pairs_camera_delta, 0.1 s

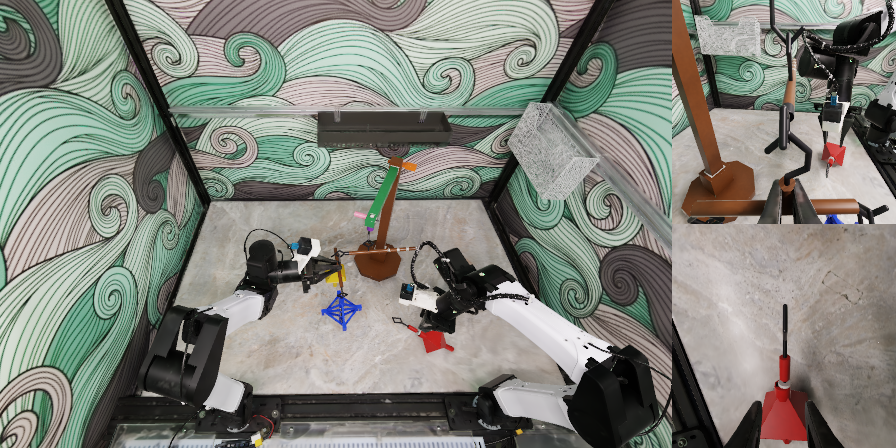R 229 254 796, -37 58 72, 32 -66 69, 31. L 1 106 766, 99 -9 10, 14 75 -64, 10. Camera 876, 1 -65 -76

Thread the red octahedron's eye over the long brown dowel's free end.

R: position x=-7 y=+10 z=+14 rotation rx=+0.2 ry=-0.1 rz=+0.1 grip=+1 | L: grip=-10
